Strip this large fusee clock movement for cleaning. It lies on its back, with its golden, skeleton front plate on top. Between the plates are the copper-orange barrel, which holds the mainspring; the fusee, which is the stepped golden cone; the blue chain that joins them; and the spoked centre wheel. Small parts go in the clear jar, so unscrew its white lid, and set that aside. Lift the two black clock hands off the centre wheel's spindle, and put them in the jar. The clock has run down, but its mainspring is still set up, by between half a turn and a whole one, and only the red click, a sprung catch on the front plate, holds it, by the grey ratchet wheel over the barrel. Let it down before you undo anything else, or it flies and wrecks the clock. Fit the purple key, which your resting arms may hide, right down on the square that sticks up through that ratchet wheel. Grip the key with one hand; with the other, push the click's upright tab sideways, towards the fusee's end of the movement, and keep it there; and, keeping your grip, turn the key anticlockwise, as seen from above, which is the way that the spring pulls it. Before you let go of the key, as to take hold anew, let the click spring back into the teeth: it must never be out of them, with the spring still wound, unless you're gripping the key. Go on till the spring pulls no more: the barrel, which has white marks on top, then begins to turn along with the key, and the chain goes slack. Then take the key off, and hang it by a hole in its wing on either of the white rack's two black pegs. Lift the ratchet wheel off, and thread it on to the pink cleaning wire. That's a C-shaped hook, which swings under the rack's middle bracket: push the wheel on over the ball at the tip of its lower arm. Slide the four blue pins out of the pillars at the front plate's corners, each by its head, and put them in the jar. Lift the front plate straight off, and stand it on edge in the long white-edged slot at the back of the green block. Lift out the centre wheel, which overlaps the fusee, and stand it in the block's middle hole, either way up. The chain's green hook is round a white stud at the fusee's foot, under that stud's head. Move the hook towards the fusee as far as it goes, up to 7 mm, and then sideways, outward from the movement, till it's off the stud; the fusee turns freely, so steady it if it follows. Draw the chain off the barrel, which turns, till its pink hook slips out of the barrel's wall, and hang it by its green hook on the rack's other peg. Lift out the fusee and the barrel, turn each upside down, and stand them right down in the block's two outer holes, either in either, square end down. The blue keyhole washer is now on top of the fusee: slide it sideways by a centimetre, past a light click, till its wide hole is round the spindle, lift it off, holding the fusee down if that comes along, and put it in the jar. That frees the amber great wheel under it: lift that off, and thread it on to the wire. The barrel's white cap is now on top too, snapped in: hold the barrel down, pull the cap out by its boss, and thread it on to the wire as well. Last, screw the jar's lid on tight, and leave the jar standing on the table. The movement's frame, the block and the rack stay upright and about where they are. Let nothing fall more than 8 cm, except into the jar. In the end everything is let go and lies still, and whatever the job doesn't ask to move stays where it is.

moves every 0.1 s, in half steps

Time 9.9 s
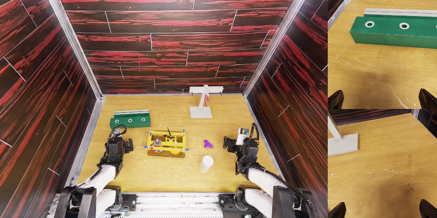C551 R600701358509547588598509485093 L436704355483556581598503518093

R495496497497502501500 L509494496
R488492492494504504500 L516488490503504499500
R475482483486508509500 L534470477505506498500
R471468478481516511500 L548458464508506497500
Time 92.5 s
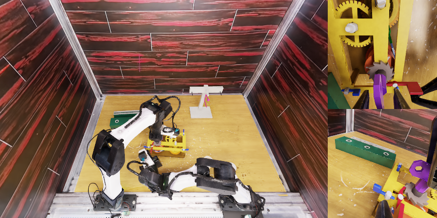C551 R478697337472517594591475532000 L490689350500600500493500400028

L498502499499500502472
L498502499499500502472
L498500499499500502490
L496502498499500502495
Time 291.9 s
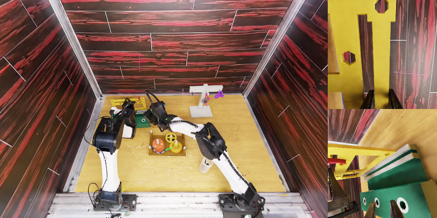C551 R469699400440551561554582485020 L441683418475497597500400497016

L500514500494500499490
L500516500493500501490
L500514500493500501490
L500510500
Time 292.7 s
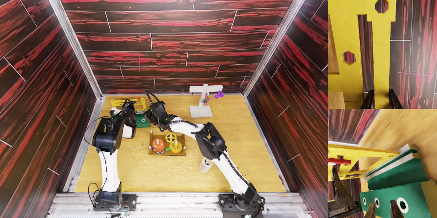C551 R469699400440551561554582485020 L441685418475500597500400500016

hold
L501498498
hold
L500500496
L500502496
L500502496
L501504494
L501504494
L499504493
L499506493
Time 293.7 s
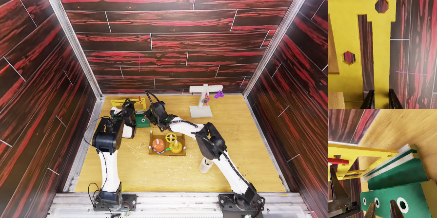C551 R469699400440551561554582485020 L441684418475500597500400500016

L498506495
L497506496
L499502497
hold
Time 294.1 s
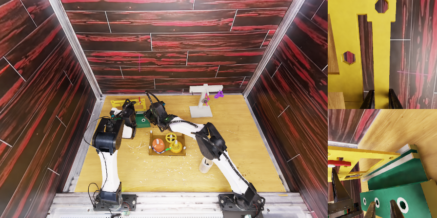C551 R469699400440551561554582485020 L441685418475500597500400500016

hold
hold
hold
hold
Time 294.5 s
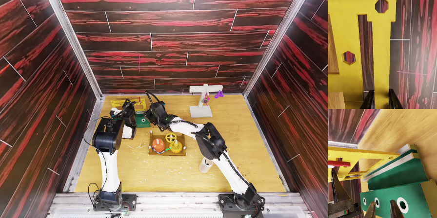C551 R469699400440551561554582485020 L441684418475500597500400500016

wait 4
L499504502
L499510502
L499514502497500501490
L499520502
L499526502493500501490
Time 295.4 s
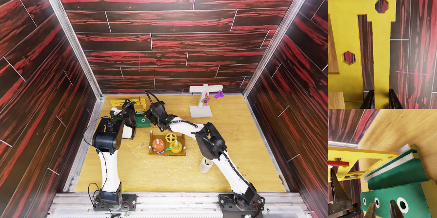C551 R469699400440551561554582485020 L441684418475499597500400499016

L499528502493500501490
L499532502493500501490
L499536502491500500490
L499538502491498500490
L499540502490500502490
L499538502490500502490
L501538503490500502490
L499538502491500500490
L499538502490500502490
L499534502491500500490
L499524502493500501490
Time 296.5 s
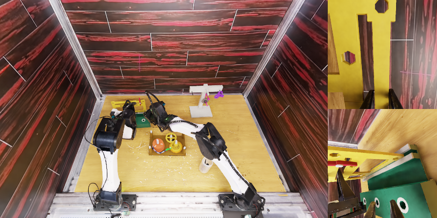C551 R469699400440551561554583485020 L441687418475501597500400502016

L499514502
L499508502
L500506500
L500506500
L500506500
L500506500
L500506500
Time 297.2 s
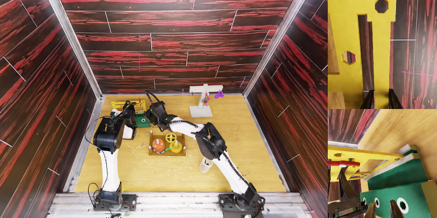C551 R469699400440551561554583485020 L441688418475502597500400503016

L500504500
hold
hold
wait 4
L499500502
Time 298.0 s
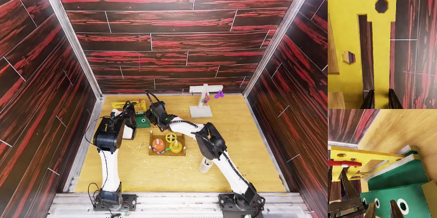C551 R469699400440551561554583485020 L441689418475504597500400504016

L499500502
L499504502503498499490
L500508500
L500512500
L500508500507498499490
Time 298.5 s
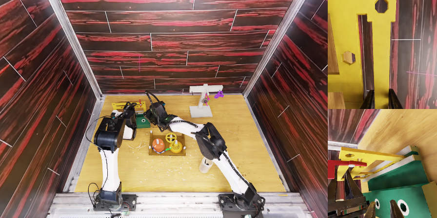C551 R469699400440551561554583485020 L441691418475505597500400505016

L500502500507498499490
L500500500507498499490
hold
hold
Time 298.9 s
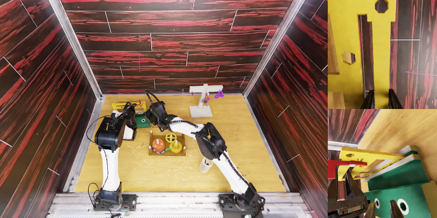C551 R469699400440551561554583485020 L441691418475503597500400503016

hold
hold
hold
hold
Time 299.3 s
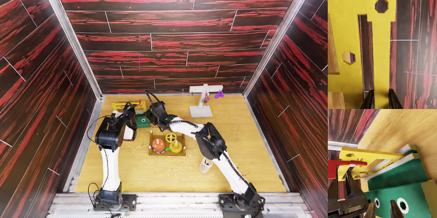C551 R469699400440551561554583485020 L441691418475502597500400502016

hold
hold
hold
R511498497499500497500 L502500501500500500514
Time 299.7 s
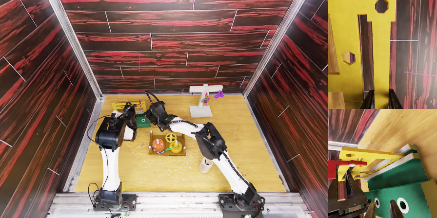C551 R469699400440551561555582485020 L441691418475501597500400501016

R522496493498502495500 L502500501500500500508
R548490482497502489500 L502502496500500500506
R568476477497504485500 L502500492
R565470484498504486500 L500502491
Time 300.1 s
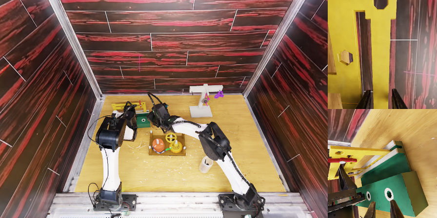C551 R476699396443557559559579481020 L441691418475501597499400500023

R570466486498506486500 L500504482
R576476483497506483500 L500506473
R591492472492506476500 L500506464
R568498481495504479500 L501498471
